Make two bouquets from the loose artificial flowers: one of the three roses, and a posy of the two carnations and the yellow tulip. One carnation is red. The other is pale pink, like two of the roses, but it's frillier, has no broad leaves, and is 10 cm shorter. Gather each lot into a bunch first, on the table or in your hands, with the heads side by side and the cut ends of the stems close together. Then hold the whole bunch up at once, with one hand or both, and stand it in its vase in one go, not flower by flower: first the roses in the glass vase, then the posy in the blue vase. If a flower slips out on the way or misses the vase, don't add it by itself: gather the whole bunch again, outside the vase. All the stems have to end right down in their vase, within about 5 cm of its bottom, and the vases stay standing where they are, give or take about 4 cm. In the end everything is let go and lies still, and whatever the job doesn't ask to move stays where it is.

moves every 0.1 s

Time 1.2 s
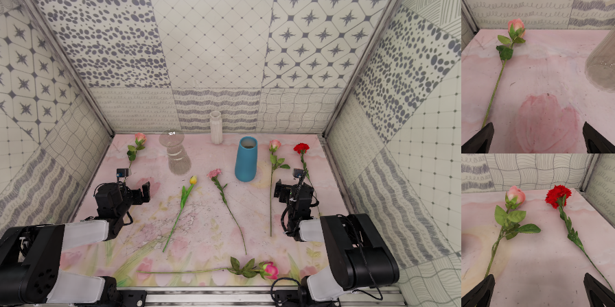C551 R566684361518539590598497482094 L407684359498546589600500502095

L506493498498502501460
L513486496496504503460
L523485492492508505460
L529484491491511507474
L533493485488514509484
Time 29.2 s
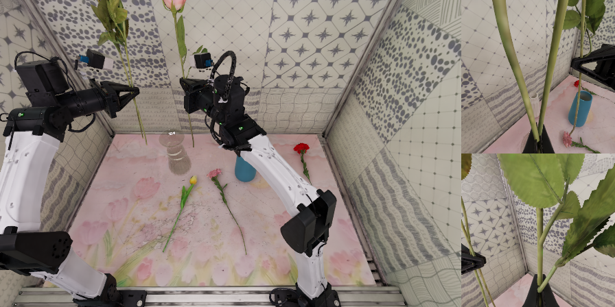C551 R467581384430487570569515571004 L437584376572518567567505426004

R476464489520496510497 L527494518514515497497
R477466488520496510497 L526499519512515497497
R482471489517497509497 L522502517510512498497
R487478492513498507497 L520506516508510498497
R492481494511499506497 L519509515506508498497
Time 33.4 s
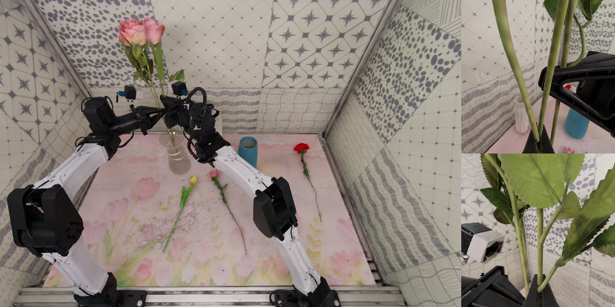C551 R446603393428476565565509575004 L445617392584503554554494416004

R493546515493499496497 L491532509493500494497
R494549515493499496497 L492536508493501494497
R495547513493499496497 L493534507493501494497
R497545511493499496497 L494533506494501494497
R499534509495499497497 L496522503495501495497
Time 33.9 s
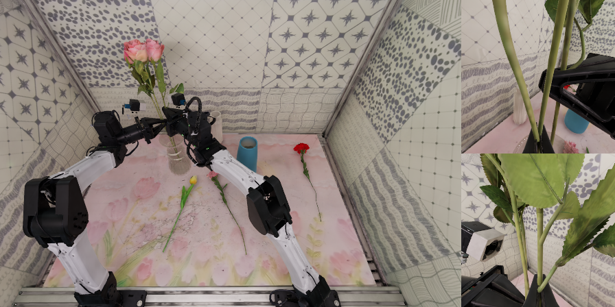C551 R443619397427485567566511574004 L443632395584502554554484417004

R500529507495499498497 L496517502496501496497
R500526506496499498497 L496514501497501496497
R501526506496499498497 L497515501497501497497
R501526506496500498497 L497515501497501497497
R502525506496500499497 L497514500497501498497
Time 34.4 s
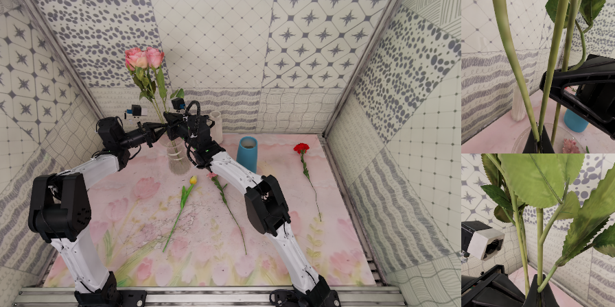C551 R442624398427489567566512574003 L443637396584501554553480418004

R502522505496500499497 L497511500497501498497
R502521505496500499497 L497511500497501498497
R502522505496500499497 L497511500497501498497
R502524505496500499497 L497513500497500498497
R502521505496500499497 L497510500
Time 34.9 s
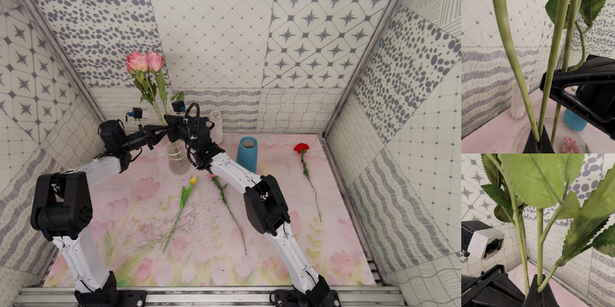C551 R442627398426491567566512574003 L443640396584501554552478418004

R502518505497500500497 L497508500
R503518505497500500497 L497509500
R503517505497500500497 L497509500
R503517505497500499497 L498509500
R503516505496500499497 L498509500
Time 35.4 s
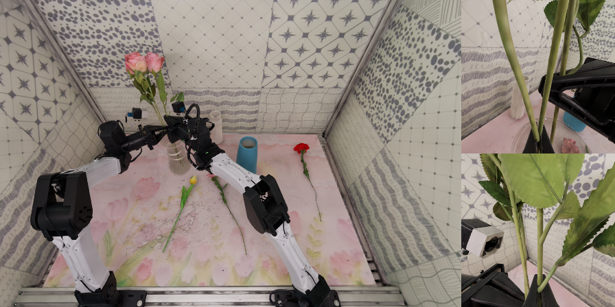C551 R442628398426490567566512575003 L442640396584500554552478418004

R503516505496500499497 L498509501
R504516506496501499497 L498509501
R504516505496501499497 L499508501
R502513504497501500497 L499508500
R502507503 L500508500
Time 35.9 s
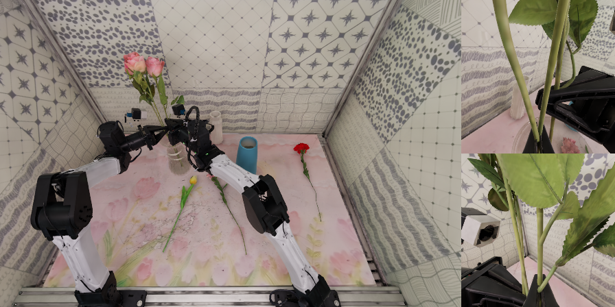C551 R441632398426493567565513575003 L442640396584499554552477418004

R502501502 L500507500
R503497502 L501507500
R502496501 L501507500
R502496501 L501507500
R501496500 L501507500
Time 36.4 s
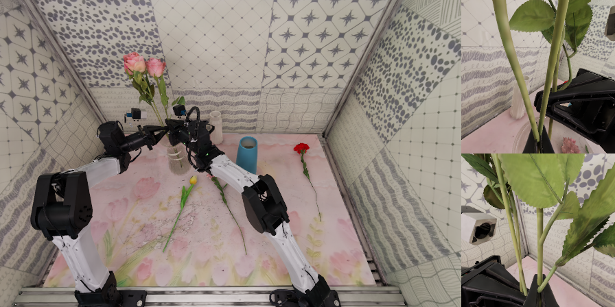C551 R442633399426493567565514574003 L442640396584499554552477418004

R501497500 L501506500
R501497500 L501506500
R501497500 L501507500
R501498500 L501506500
R501498500 L501507500
R501498500 L501506500
R500498500 L501507500
R500498500 L501506500
R500498500 L501507500
R500498500 L501507500
R500498500 L501507500
R500498500 L501506500
R500499500500500500521 L501502499498500500521
R500500499500500499521 L501498499499499500521
R500500499500500500515 L501498499499500500515
L501497499
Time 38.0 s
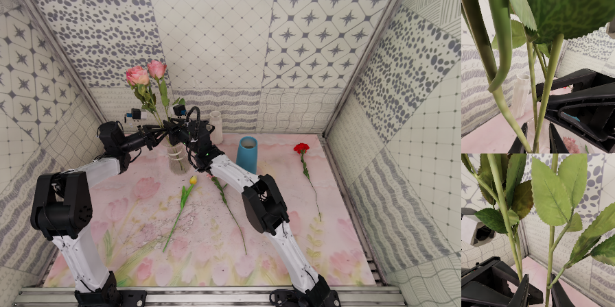C551 R442633399426493567565514574023 L441641396584500554552477418023

R505499495 L497496496
R509498492 L493495494
R517494484 L487494489
R524482478 L483490484
R530472471503499502500 L479485479
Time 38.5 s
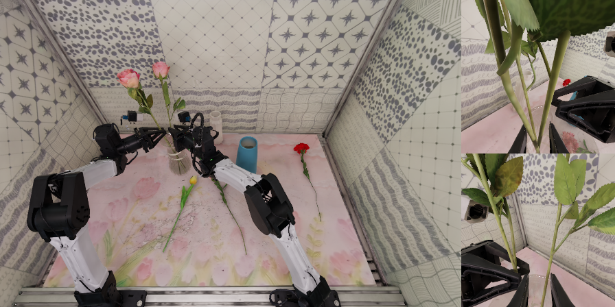C551 R447640395426499568567515573023 L437643394584501555553473420023

R533464468505499503500 L475480476
R526462474506499504500 L481476480505501501500
R524462476506499505500 L481470481507500501500
R521468478505499504500 L484464481509501502500
R521478477503499503500 L485458481511501502500
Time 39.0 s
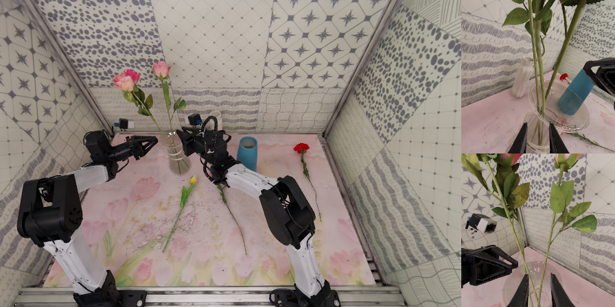C551 R457634386426497568567515573023 L428649389584505554552464423023

R518478480503499502500 L485451483514501503500
R512478486504499503500 L491451486516501503500
R510478488504499503500 L493453487515501504500
R510481488503499502500 L494456487515501504500
R511483487 L492455488515500504500
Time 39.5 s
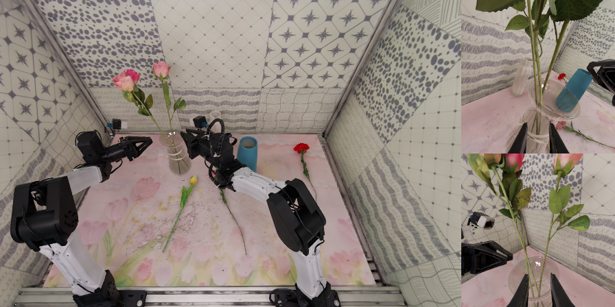C551 R461632382427496568567514573023 L425647386584504554551463422023

R510481488503499502500 L492455488515500504500
R510480488503499502500 L492455488515500504500
R509482488503499502500 L493456488515500504500
R509483488502499502500 L493456488515500504500
R507483490502499502500 L495457489515500504500
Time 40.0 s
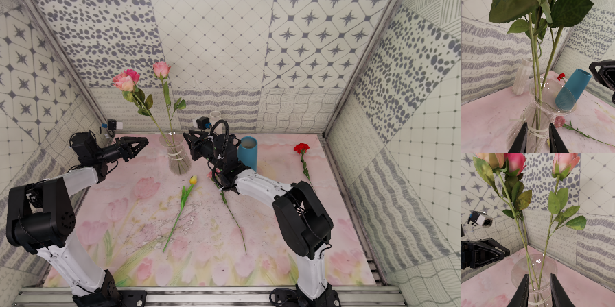C551 R464631380427496568567514573023 L422646384584504554551463422023

R505484492503499502500 L497457491515500504500
R504485494502499502500 L499457492515500504500
R504487494 L499457493515500504500
R503487494 L499457493515499504500
R503487494 L499457493515499504500
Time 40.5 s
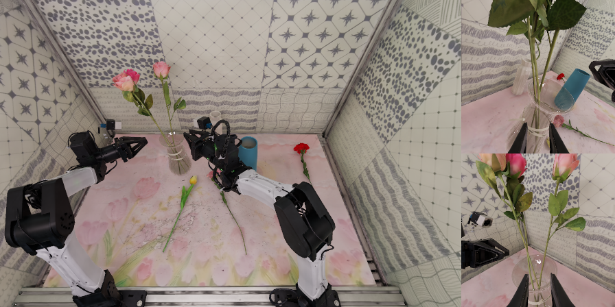C551 R465630379426495567566514574023 L421644383584503553551465421023

R503487495 L499461493514499504500
R502492496 L499470496511499503500
R500498498 L499484499506500502500
R499503500 L499495501
R499504501 L499499502
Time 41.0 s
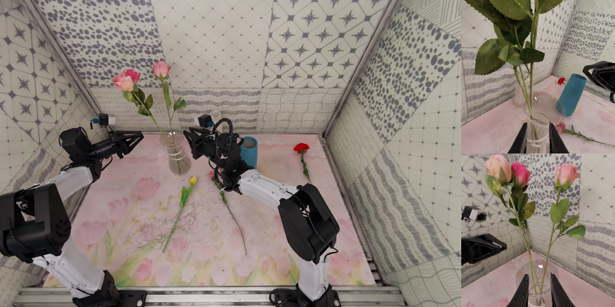C551 R465626378426492567566514574023 L421635382584500554552476418023

R499504501 L499500502
R499504501 L500501502
R499504501 L500502502
R499504501 L500503501
R499504501 L500504501
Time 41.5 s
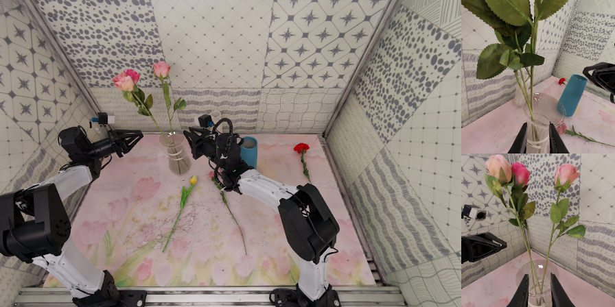C551 R465626378426492567566514574023 L421634382584500554552476418023

R499504501 L500504501
R499504501 L500503501
R499504501 L500503501
R499503501 L500503501
R499504501 L500502501
R499503501 L500502501
R499503501 L500502501
R499503501 L500502501
R499503501 L500502501
R510502503497501496500 L505506496497497501500
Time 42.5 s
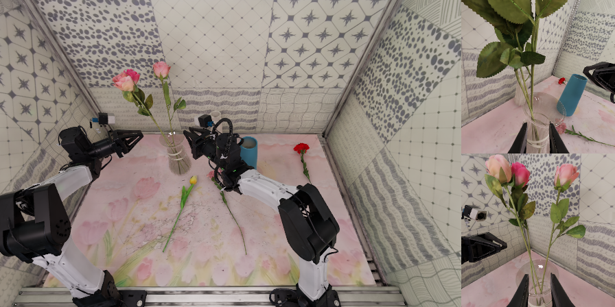C551 R465626378426493567566514574023 L421635382584500554552476418023

R520501505494501493500 L509509492495495502500
R534500506491502489500 L516515486492493505500
R545493504490503488500 L520516480490491507500
R537482498494502491500 L519509482493493507500
R536481494495501491500 L517512483493493508500
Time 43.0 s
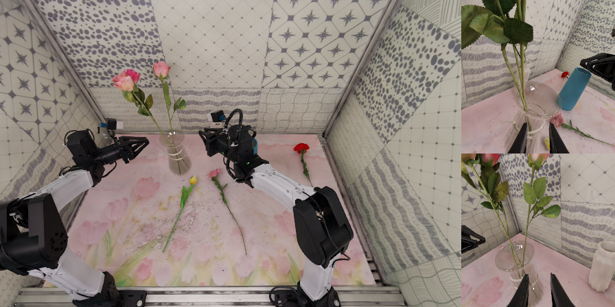C551 R479631383430512570571517568023 L426639378581510559559472424023

R536488493493500490500 L515519485491493509500
R539492493491500489500 L516524483489492509500
R544490492491502489500 L517522482488493510500
R546487490492502490500 L517520482489494511500
R545487486491501490500 L516520482489494512500
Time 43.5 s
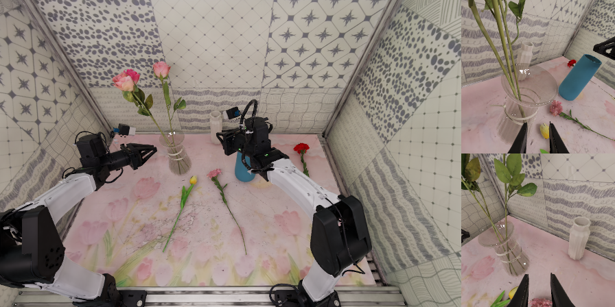C551 R495634382436532570576518562023 L433646374575526561566469432023

R530486488495500493500 L510516485492495509500
R530489487494500493500 L510516485492495509500
R533492486493501492500 L511516485491496510500
R540492485492501491500 L514517484490496511500
R533486488496501493500 L512511486493497509500
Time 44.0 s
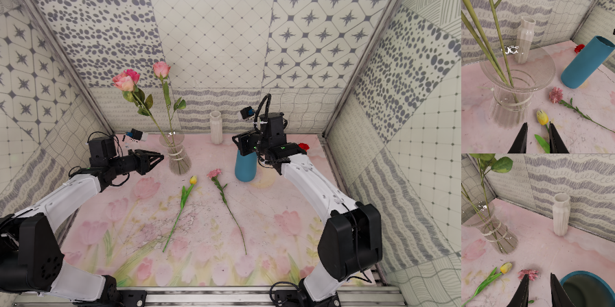C551 R510638381444548567581518555023 L438653370569541559572469437023

R532487487496501493500 L510508487494496509500
R533491486494501492500 L510505488494496510500
R539494486492502491500 L513505487493496511500
R531490489495501494500 L510500490496497509500
R531494488494501493500 L509499491496497509500
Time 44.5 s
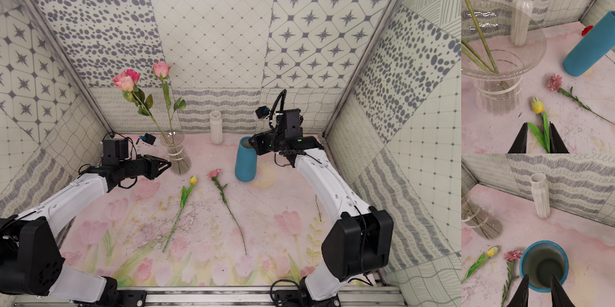C551 R524640379452561564586517548023 L444659366563555554576470442023

R531500487493501492500 L509499490495496510500
R536503488491501491500 L512500489494496511500
R541508490490502491500 L514502488493497512500
R542514491488503490500 L512505487492496512500
R540521492486502490500 L510508488491495512500
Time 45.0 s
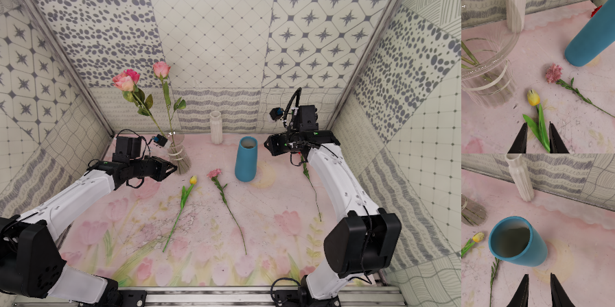C551 R539643376462572558590515541023 L450660363555567550580477444023

R539526491484502489500 L509512488490495512500
R539526491484502489500 L509515488488494512500
R539525490485502489500 L508517489488494512500
R539524490485502490500 L506518489488493512500
R540524490485502490500 L504517489488493512500
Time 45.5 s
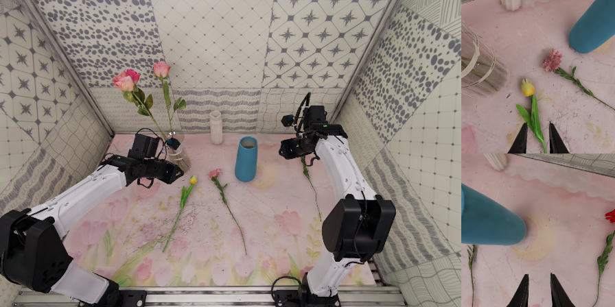C551 R554653375473586544594512533023 L456664359544579543583482448023

R540525490485502490500 L504516490488493513500
R528517490489500492500 L501512492491494510500
R528516489488500492500 L499513491491493510500
R530516489488500492500 L498513491491493510500
R538519490486501491500 L500514492490493511500
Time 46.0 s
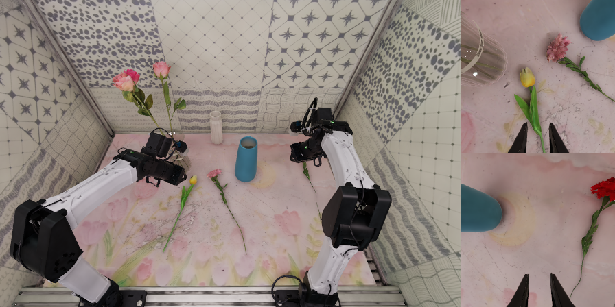C551 R567661374483593532596508527023 L458669358532588535587487453023

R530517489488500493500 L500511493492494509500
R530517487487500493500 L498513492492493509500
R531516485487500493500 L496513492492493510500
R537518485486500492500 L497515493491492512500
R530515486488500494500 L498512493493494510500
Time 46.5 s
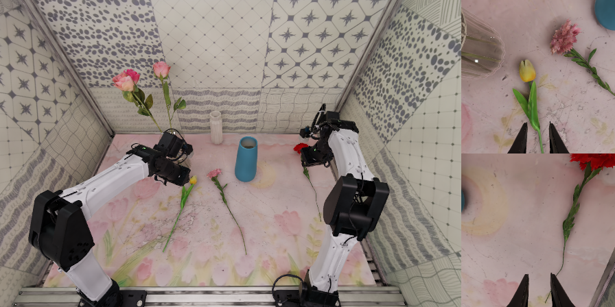C551 R580669372491598520598504522023 L460673357522593529590492458023

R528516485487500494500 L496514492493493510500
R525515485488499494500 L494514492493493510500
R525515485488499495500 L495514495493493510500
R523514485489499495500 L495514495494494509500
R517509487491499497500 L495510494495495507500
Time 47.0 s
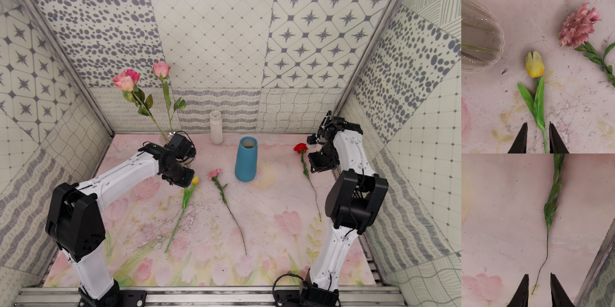C551 R590676369498600508598501519023 L460678357512597522593497462023

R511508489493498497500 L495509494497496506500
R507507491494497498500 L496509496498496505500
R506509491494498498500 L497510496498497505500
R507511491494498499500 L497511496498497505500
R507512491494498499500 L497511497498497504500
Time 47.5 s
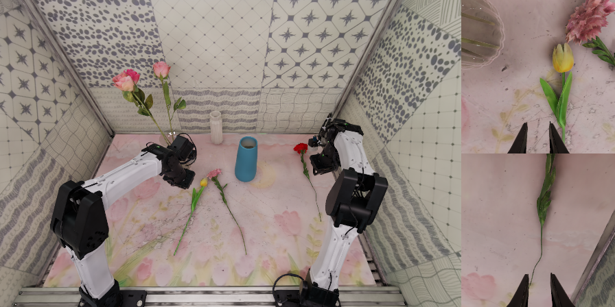C551 R593679368500600505598499519023 L459680356509597520593499464023

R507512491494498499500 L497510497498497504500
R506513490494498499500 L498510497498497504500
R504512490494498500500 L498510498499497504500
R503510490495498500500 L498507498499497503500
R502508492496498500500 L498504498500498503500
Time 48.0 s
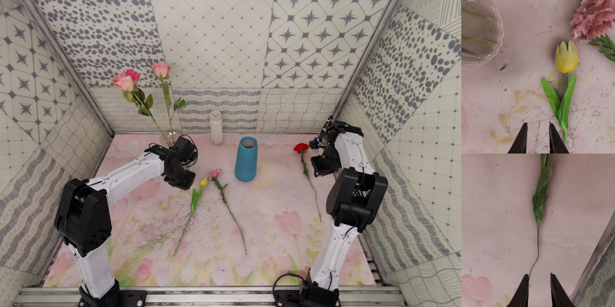C551 R594681367500600503598499519023 L459683356507598519594500465023

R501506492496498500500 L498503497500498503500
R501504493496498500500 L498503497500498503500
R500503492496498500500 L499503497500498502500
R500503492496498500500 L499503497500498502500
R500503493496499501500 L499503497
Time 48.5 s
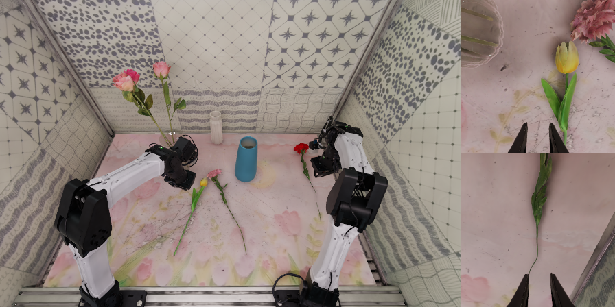C551 R594681367501600503598499520023 L459683356507598520594501465023

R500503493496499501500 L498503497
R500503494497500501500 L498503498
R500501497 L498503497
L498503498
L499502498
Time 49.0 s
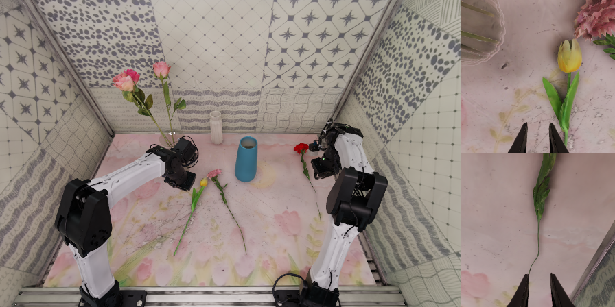C551 R595683365500600500598500520023 L459684356505598519594502467023

hold
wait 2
R499511506500500500505 L507502497501501498508
R499522511500501500505 L515505495503501495508
R498536514 L524503491505502492500
R497544516 L531495492507503488500
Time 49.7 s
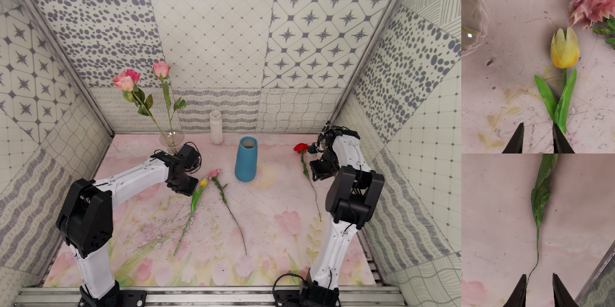C551 R595689367499600497598501520028 L461689352506598518594501465031

R498541513 L532492499509502486500
R498534512504502499500 L531492505510502486500
R498525512505501499500 L525503512509500488500
R498520511505501499500 L521514515506500491500
R498515512504501499500 L517519516505500493500
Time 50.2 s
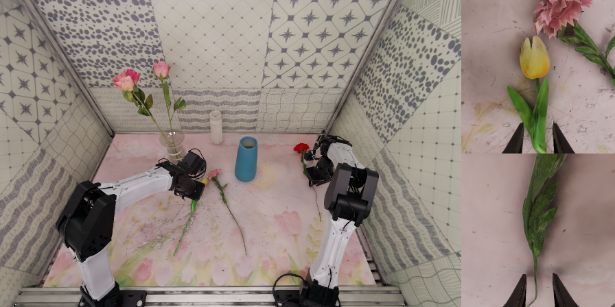C551 R595701367499600498598501519028 L469693353515596525593495463031

R498513509503501499500 L515526515503500495500
R497510507502501499494 L512525511501501496500
R497509506502501499494 L511519510501501497500
R496509505 L510511508501501496500
R496509505 L509508507501501497500
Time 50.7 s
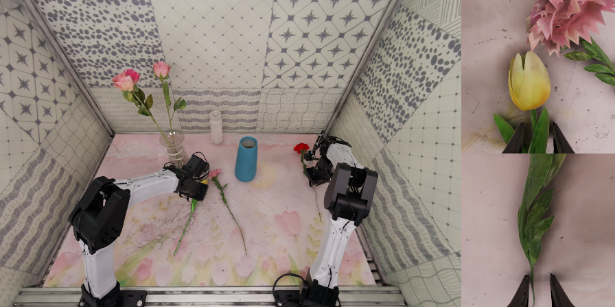C551 R596702368500600498598500519023 L472700356517595527593494463031

R496509504 L507509504
R496509504 L506510502
R496509503 L505510501
R496509504 L504510499
R496509504501501500477 L503510499
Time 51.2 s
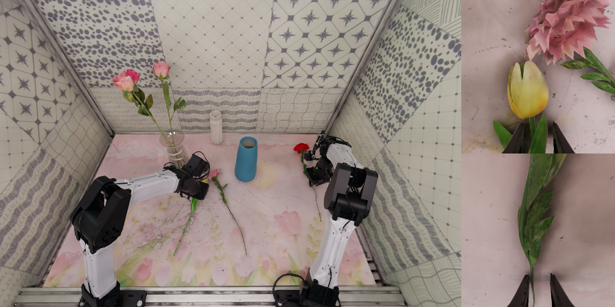C551 R596702368500600499598500519014 L472700358518594529593494463031

R496509504501501500477 L503510498497501499500
R495508503501501500493 L503511498497501499500
R494508504 L503510497497501499500
R496508503 L502510497497501500500
R496508503 L501510496496501500500
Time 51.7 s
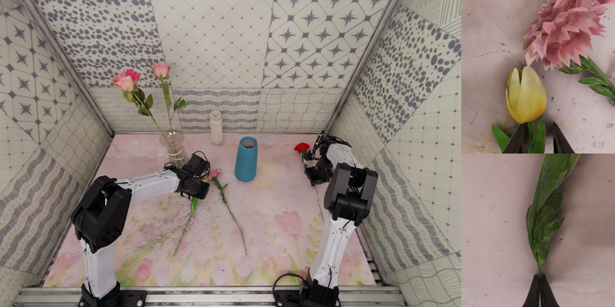C551 R595702369500600499598500519004 L473700359519593530593493463031

R496508503 L500510495496501500469
R496508503 L500510494496501500469
R496508503 L500510493496501500488
R496508503 L499509493496501500500
R496508503 L499509493496501500500
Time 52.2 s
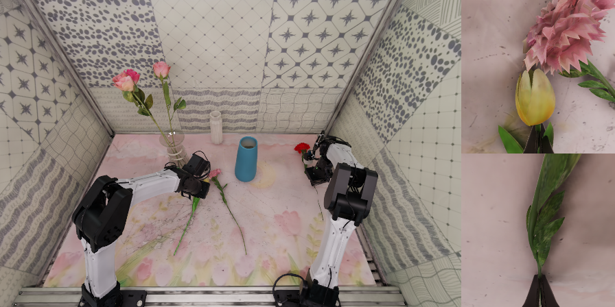C551 R595702369500600499598500519004 L473700359519593531593493463003

R496508503 L499510493496501500500
R496508503 L499510493496501500498
R496508503 L499510492496501501498
R496502503 L499510493496501501498
R496496503 L499509493496501500498
R496484503 L498506492496501501498
R496471503 L497502490496501501498
R496457503 L495495489496501501498
R496449504 L493489487496501500498
R496455502 L493487487496501500498
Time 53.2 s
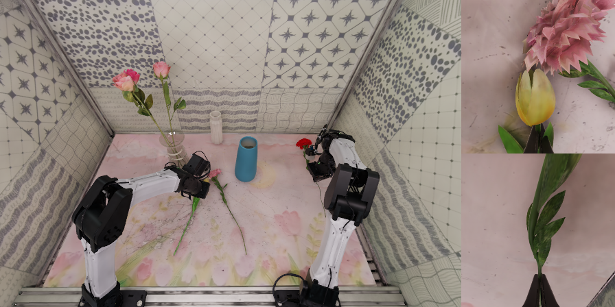C551 R596694370500600499598500519004 L474700359519593530593493463003

R495468500 L491478485496501500498
R494479498 L489471482496501500498
R495484499 L489465483
R496484503 L490462487
R496484504504500499497 L493461494503501499498
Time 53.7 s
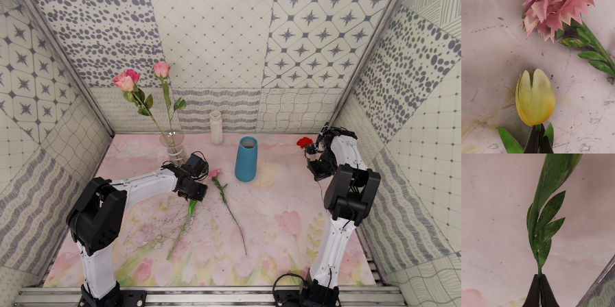C551 R595691368499600496598502519003 L471698353517596522593492463002

R496484505504500499497 L495461498505500498498
R497485506504500499497 L496463500505500497498
R498485505504500499497 L496463502506500497498
R500488503503501499497 L497463503506500497498
R501494501 L497462503506500497498
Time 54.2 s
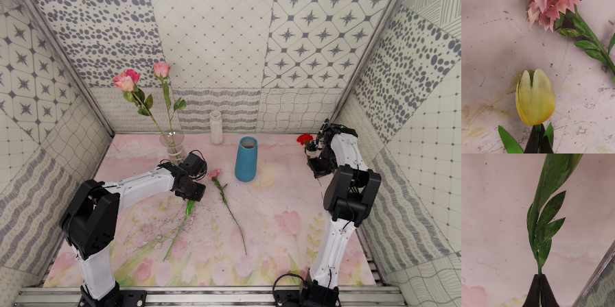C551 R594687370500600500598500519003 L469695351516597521593493463002

L497463504506500497498
R500503500 L498464506507500496498
R500503500 L500465508508500496498
R500503500 L501466509508500496498
R500503500 L500467509508500496498
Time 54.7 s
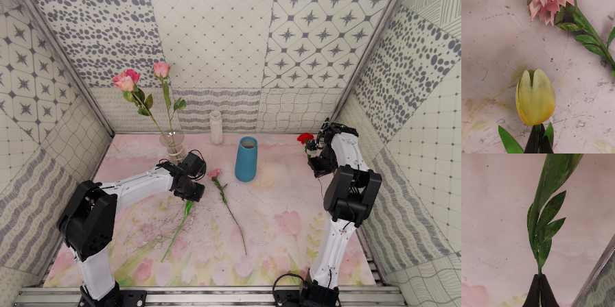C551 R594686370500600500598500518003 L469693350515597520593493463002

R500504500 L500468509508500496498
R500503500 L501470510508500496498
R500503500 L501478508506500497498
R500503500 L500490505503500499498
R500503500
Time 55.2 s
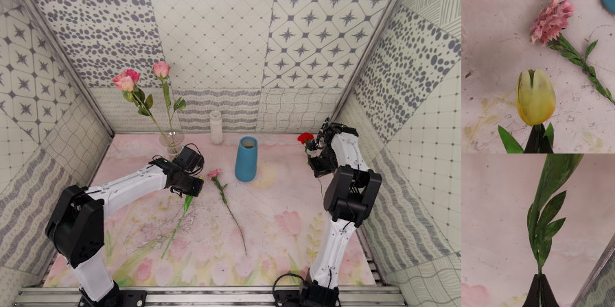C551 R594686370500600500598500518003 L469685352520594527592491462002

R500503500 L498503500
R500503500 L499503500
R500503500 L499503500
R500503500 L500503500
R500503500 L500503499
R500503500 L500503499
R500503500 L500503500
R500503500 L500503500
R500503500 L500503500
L500503499
L500503500
